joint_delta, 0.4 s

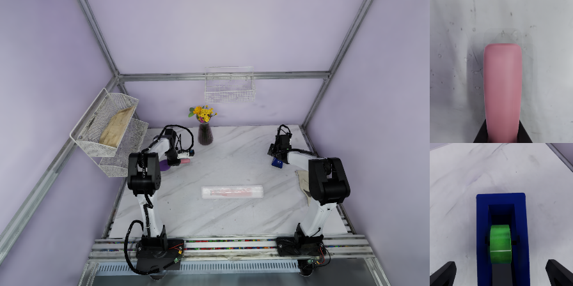R joints 5 107 64 -8 21 24, 467 -326 67, 62 -31 -72, -45 -90 0, 93. L joints -2 120 89 -50 2 76, 432 281 34, 17 -6 -98, -97 -21 -15, 22. Camera -146 61 888, 65 0 -76, -2 -100 -1

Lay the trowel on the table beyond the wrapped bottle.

R488526503525481483501 L428429469523512488478
